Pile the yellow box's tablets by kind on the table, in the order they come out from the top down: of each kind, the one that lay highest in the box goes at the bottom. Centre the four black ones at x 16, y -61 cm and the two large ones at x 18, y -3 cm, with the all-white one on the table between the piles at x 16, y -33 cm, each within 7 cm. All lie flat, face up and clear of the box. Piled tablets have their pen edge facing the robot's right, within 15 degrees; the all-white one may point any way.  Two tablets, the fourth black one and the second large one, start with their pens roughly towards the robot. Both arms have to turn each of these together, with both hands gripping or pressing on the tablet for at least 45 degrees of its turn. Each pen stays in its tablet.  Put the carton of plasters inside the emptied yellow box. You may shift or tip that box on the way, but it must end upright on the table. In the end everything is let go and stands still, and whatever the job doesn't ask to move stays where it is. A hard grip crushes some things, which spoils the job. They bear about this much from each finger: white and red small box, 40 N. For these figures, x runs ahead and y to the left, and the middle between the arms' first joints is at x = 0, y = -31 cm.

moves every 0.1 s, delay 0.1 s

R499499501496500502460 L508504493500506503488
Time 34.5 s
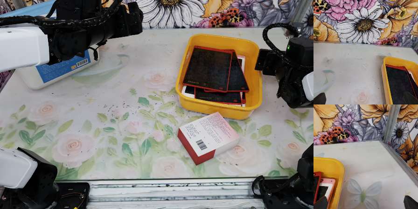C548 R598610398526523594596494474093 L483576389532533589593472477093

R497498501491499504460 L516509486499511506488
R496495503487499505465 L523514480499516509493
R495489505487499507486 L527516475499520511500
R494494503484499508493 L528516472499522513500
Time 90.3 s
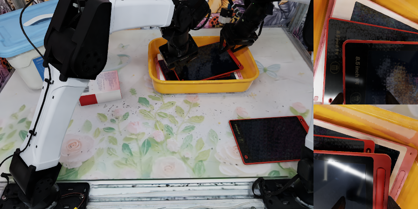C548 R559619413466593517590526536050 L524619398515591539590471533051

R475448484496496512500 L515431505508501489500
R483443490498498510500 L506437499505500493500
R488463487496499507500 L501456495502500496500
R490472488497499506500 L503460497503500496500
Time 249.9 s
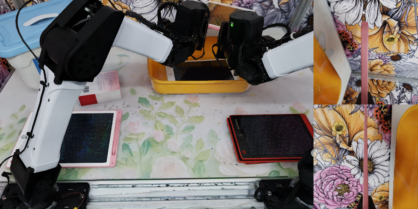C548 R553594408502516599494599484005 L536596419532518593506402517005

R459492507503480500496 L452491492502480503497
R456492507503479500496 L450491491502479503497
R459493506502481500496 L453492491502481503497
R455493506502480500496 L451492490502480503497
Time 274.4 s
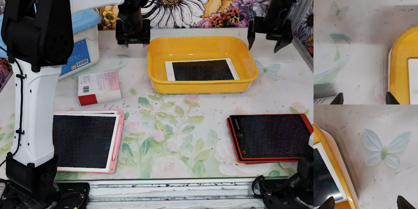C548 R589615406507599516596498473076 L485615412498591542600501503051

R498525499 L498517499
R497528501 L498518499
R497529502 L498518499
R496528503 L498519499
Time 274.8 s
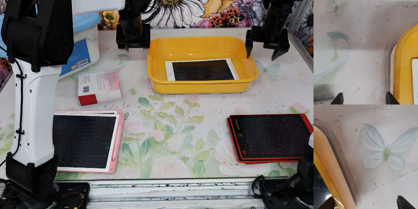C548 R589622405507599515596497473076 L485618413498591542600501503051

R495528503 L497520499
R494526503 L497521498
R494524502 L497520498
R495519501 L497516498
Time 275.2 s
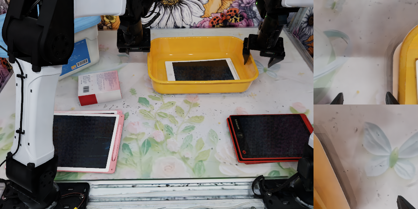C548 R588630406506599515596498474076 L485622413498590543600501503051

R495516501498501501500 L497512499
R495515500495501501500 L496511498
R495512500495501501500 L496510497
R495509500495501502500 L496510497
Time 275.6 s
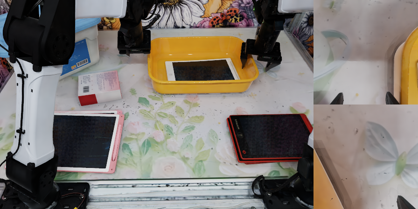C548 R588635407505599513596498474076 L485623413499590543600500503051

R495506498493501503500 L496510496
R495505498494501502500 L496510496
R495507496493501503500 L496509497
R495507493492501503500 L497505498
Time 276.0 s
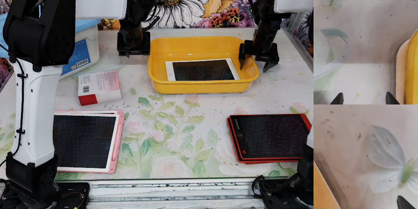C548 R587636408504600509597498474076 L484625412498591542600501503051

R496507494493501503500
R497505494494501502500
R498503493496501501500
R498503493496501501500
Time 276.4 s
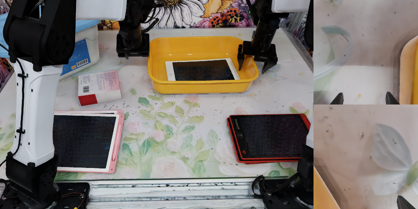C548 R587637408503600505597499474076 L483625412497591542600501503051

R498503494497501501500
R498503494497501501500
R499503495
R499502496
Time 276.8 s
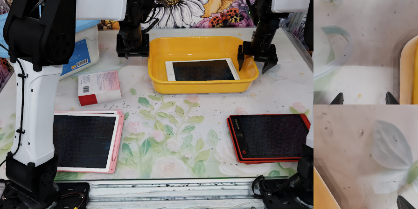C548 R587637407502600503597499474076 L483626412497591542600501503051

R499502497
R500502497
R500502498
R500502498
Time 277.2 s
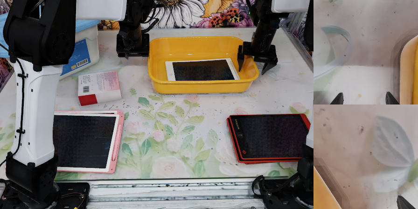C548 R586637407502600503596499473076 L483626412498591542600501503051

R500502499
R500502499
R500502499
R500502499
R500502499
R500502499
R500502499
R500502499
R500502499
R500502499
R500502499
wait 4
R497502499
R494501499
R491501499
R488501499
R485501499
R483500499
R486499500
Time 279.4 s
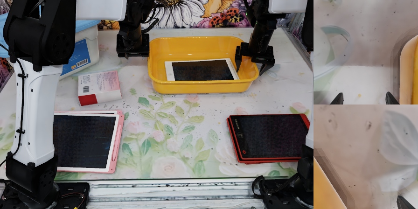C548 R584638406502600502596499472076 L483626412498591542600501503051

R485499500
R487497500502498500500 L501498500
R489496500503498500500 L501496500
R493488500506497499500 L501491500
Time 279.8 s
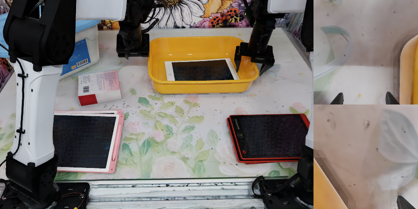C548 R584637406503600502596497471076 L483626412498591541600501503051

R496480500509497499500 L500486500
R498465501510497498500 L501480501
R499450501510497498500 L502474503
R499449505511497498500 L502476504
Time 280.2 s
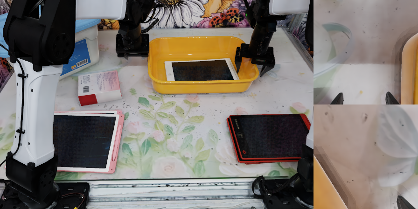C548 R584637404504600503596497471076 L483624411497592540600502503051

R496437509513496499500 L506475502501500498500
R493429511514494499500 L510473499
R493435512513494499500 L510475500
R485438513514490501500 L521478495498498497500
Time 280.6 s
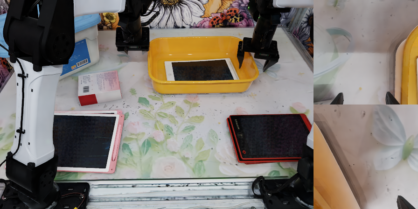C548 R584628404504600507596498472076 L484618412498591541600501502051

R478443510513487503500 L532481489495498496500
R474447510512485503500 L537484488493497496500
R469451511512483505500 L540498485491497496500
R469456511512483506500 L534513483487496498500
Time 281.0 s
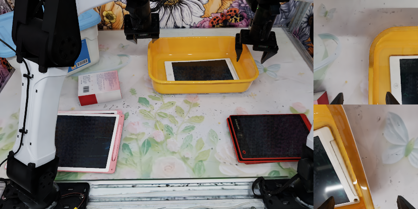C548 R579622405503600509598499483076 L496608411503591541600496501051

R471461510512484507500 L529519483487495499500
R474463510511486507500 L524516485489495499500
R477463511512488506500 L519513486491495499500
R479463511512489506500 L516510489492496499500
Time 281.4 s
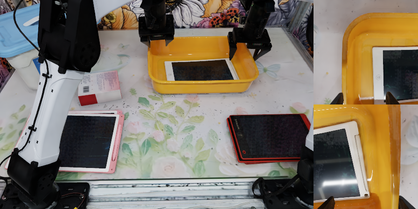C548 R573621404499600509600502494076 L505610407505594533600494504051

R479464512512490506500 L514510492493496500500
R478465512512491506500 L512511494494497500500
R477465512512491507500 L510513493494497501500
R478465513512492507500 L509513492494498501500
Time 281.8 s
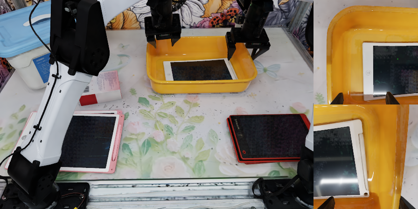C548 R571621404498600509600502499076 L509610406506595530600492506051

R478465513512492507500 L510512494495498501500
R478465513512492507500 L510512494495498500500
R480466513512493507500 L507512495496498501500
R482467513512494507500 L504512496496498501500
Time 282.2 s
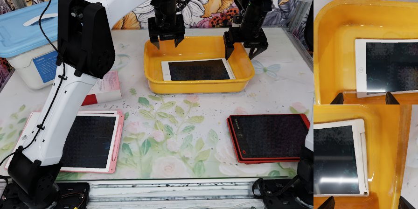C548 R570620404496599509600504502076 L511610405506596529599492506051

R483467513512495506500 L502511497497498501500
R484467513512495506500 L503511499497498501500
R484467513511495506500 L503511499497498501500
R486468511511496506500 L502511499498498501500
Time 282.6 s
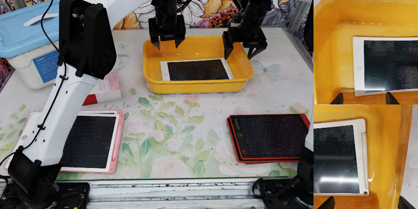C548 R568619405494599511600505504076 L512610405506596528599492507051

R490473509509497504500 L501511497
R498483504506499502500 L501507497
R504496502 L501502500
R506506500 L501499502
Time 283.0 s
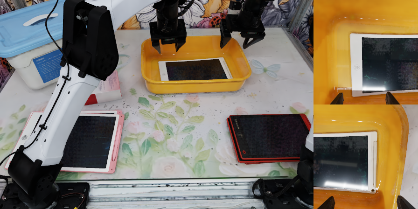C548 R564610407488597520599510508076 L512613404504597525599493509051

R505508499498501498500 L500499502
R504508499497501498500 L500499502
R504508499497501498500 L500499502
R504508499498501498500
R503508499498501498500
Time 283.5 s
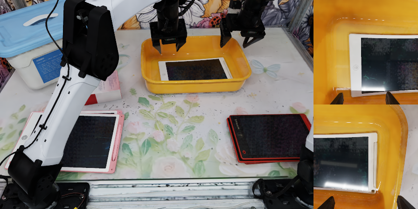C548 R564610407488597520599510508076 L512613404505596526599493509051

R503508498
R503507498
R502507498
R502506498
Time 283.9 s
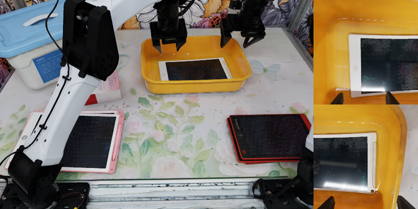C548 R564611407489597520599509508076 L512613404505596526599493509051

R501505498
R501502499
hold
hold
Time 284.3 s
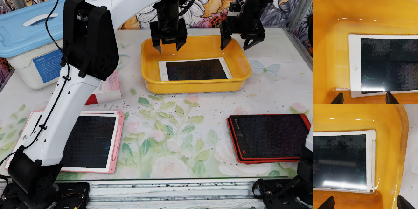C548 R565612407490598518599509508076 L512613404505596526599493509051

hold
R508499501500504499500 L485496504502501502500
R516498502499508498500 L471492507504501503500
R515498502499508498500 L474489506504501502500
R519498502499510497500 L468476514509501500500
R520497502500511497500 L465469518513502499500
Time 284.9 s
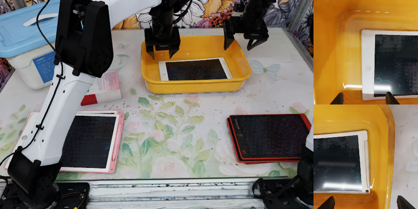C548 R569613407493598518600507502076 L505617404500597524600498509051

R517495503500510497500 L470473513511503499500
R520495503500511497500 L467478516512503500500
R520495503500512497500 L469483518512503500500
R520495504501512497500 L467488515510503501500
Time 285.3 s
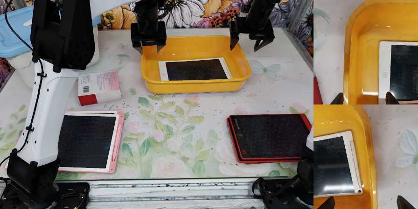C548 R575614407498599517600504492076 L494616406498596529600499508051

R514494504501509498500 L478484514509503500500
R512494504501507498500 L482482514510503500500
R510494504501506498500 L486481511510503499500
R510494504501506498500 L484483509509503500500
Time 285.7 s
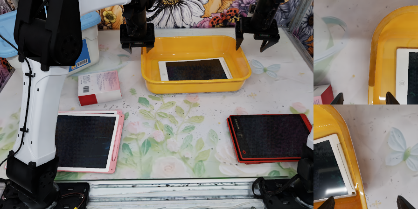C548 R579614408501599516599501484076 L487617408497594533600501506051

R510494504502506498500 L484482510508502499500
R509493504502506498500 L485482511508501499500
R508493504502505499500 L488483509507501499500
R507493504502505499500 L489483507507501500500
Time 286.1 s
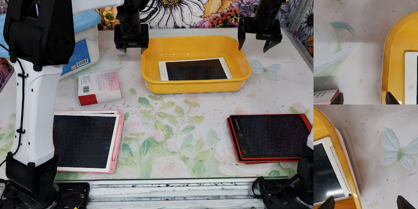C548 R581614408503599516598500480076 L482617410497593536600501506051

R507494504501504499500 L490483506507502500500
R507494504501504499500 L489482506506502500500
R506494504501504499500 L490482506506501499500
R504494503502503499500 L493481506506501499500
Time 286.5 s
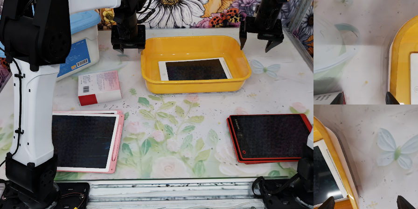C548 R583614408505599516597499477076 L480618411496593537600502505051

R503493503502502499500 L496482504505501499500
R502493503 L497482504505501499500
R502493503 L498482504505501499500
R501493503 L498482504505500498500
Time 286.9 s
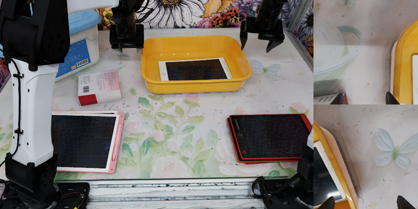C548 R583614408505599515597499476076 L479617411496593538600502504051

R501493503 L497484503504500499500
R501494503 L498489502503500499500
R501496501 L499497501
R500498500
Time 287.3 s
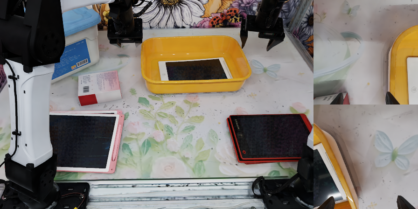C548 R583613409506598517597499475076 L479612412498591542600501504051

L500503500
L500503499
L500503499
L500503500
hold
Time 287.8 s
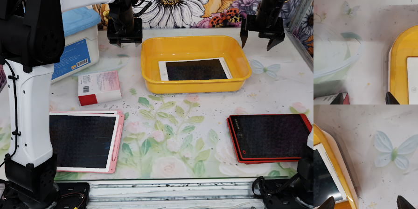C548 R583613409506598517597499475076 L479613412497591542600501504051

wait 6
R500502499 L500505500
R499506499 L500510500
R499510498 L500514500
R498515497 L500516499
R497519498 L500515500
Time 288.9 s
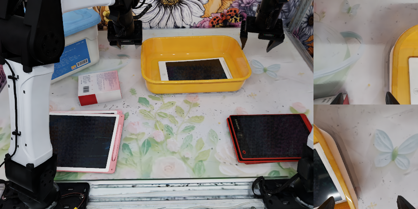C548 R583616408506599515597498475076 L478615412497591542600501504051

R496522500 L500515501
R496525501 L500515501
R494526502 L500516501
R494525503 L500517501
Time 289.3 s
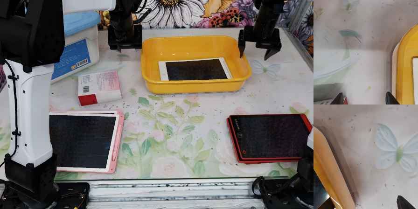C548 R583623407506599514597498475076 L478619412497591542600501504051

R494524504 L500518500
R494524503 L501518501
R494523503501499500500 L501518500
R494520501 L501515500
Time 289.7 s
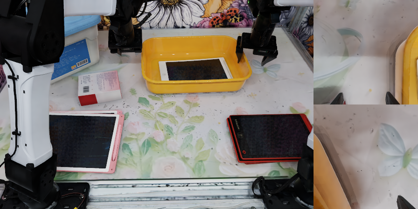C548 R583629407505599516597499474076 L478621412498590543600500504051

R494520501496499500500 L500515500
R494522499493499501500 L500514499
R494522498493499501500 L500513499
R493520497492499502500 L500513498
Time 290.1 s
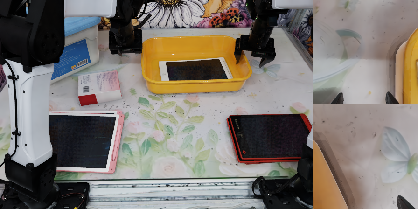C548 R583632409505599515597499474076 L478622412498590544600500504051

R494517496490499502500 L500513498
R493515497491499502500 L500513498
R493516495491499503500 L500513498497500501500
R492517491489499504500 L499511497
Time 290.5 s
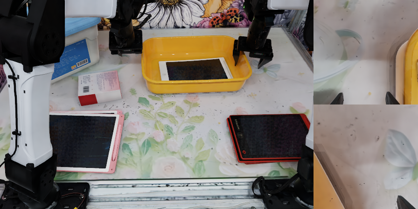C548 R583633410505599511597498474076 L478623412498590543600500504051

R493516493491499504500 L500506498
R493515494492499503500 L500502499
R494513492493499503500
R495511493495499502500
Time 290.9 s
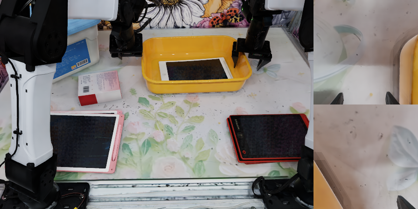C548 R582635409504600506597497474076 L478625412497591542600501504051

R495510494496499502500
R495510495496499502500
R495510495496499502500
R496509495496499501500
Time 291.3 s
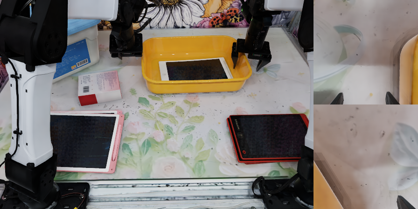C548 R582637409503600503597498474076 L478625412497591542600501504051

R497504498
hold
hold
hold
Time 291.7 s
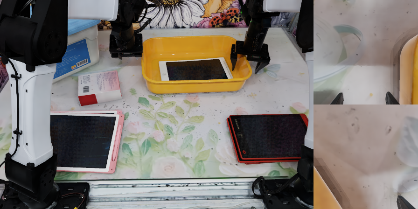C548 R581637408502600502597499475076 L478625412497591541600501504051

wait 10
R498501499
R495501499
R490501499
R487501499
R486500499
R486499499
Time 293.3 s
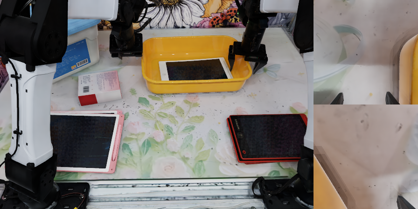C548 R579637408503600502597498476076 L478625412497591541600501504051

R486499499
R487499499
R491497499503501502500 L500497500
R496495500504501501500 L500494500
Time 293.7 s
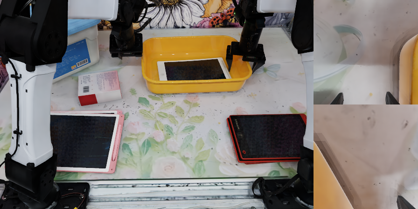C548 R577637408504600502597497475076 L478625412497591541600501504051

R499486500507500501500 L500490500
R502476500510500500500 L500486499
R503462500511500499500 L499484499
R504447501512500499500 L499482498
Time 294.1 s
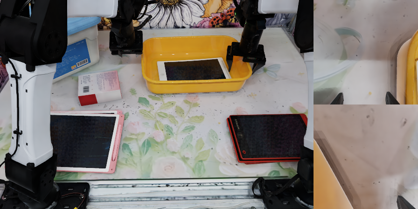C548 R578637406504600504597497475076 L478622412497591542600501504051

R503447506512500499500 L499486497
R498440506512499500500 L504484495499500500500
R495436506512497501500 L510481493498500499500
R494444506511496501500 L510482495
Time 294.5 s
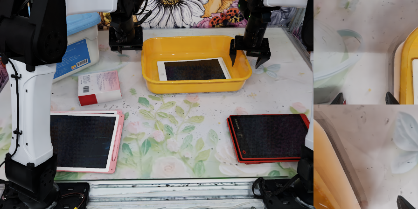C548 R578628407505600508597497475076 L478618413497591541600501505051

R486447505510492503500 L521485491496499498500
R478452504509488504500 L533491484491499497500
R475456504509487505500 L538494482490499497500
R470462503508486506500 L540499479489498497500
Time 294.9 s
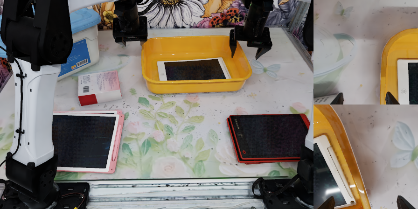C548 R575620408504599512599498483076 L487611413501592540600497505051

R471468502508486507500 L534504476488497497500
R472470503508486508500 L530506478488497498500
R475472504508488508500 L525506480489497498500
R478472505509490507500 L520505482491497499500
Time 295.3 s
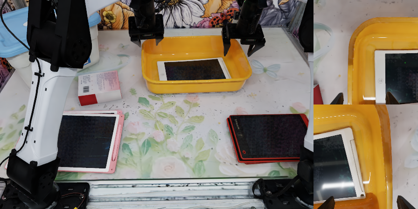C548 R568619407499599512600501495076 L498611410503595532600494506051

R481473506509491507500 L516505484492497499500
R482474506509493507500 L514505485493498499500
R484474507509494506500 L513505487494499500500
R485474508509494506500 L512504488495499500500
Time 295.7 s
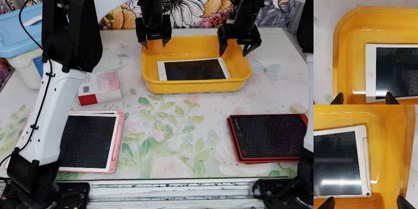C548 R565619407497599511600503501076 L502611408504596527599493508051

R485474508509494506500 L512504489495499500500
R485474508509495506500 L511504489495499500500
R485475508509495506500 L511504489495499500500
R486476508509496506500 L508504489496500500500
